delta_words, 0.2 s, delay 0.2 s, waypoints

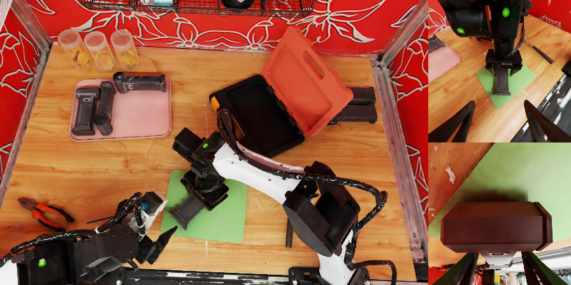R -24 818 206, -19 96 -22, 71 -2 -70, 66. L -110 693 131, 53 64 56, 73 -1 -68, 82. Camera 852, 1 91 41, 100 -2 0

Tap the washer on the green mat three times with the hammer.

R right 65 up 55 tipaway 17 ccw 11 tipright 5 close 19 L right 5 down 82 near 6 ccw 1 open 1
